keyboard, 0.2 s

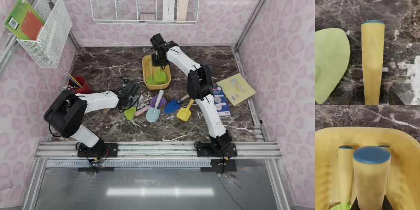R 2 800 702, -15 89 43, 98 9 16, 22. L -171 854 467, -5 87 49, 100 3 6, 43. Camera 877, -1 89 46, 100 1 0

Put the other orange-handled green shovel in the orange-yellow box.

R> r1 w1 x22 L> f6 w4
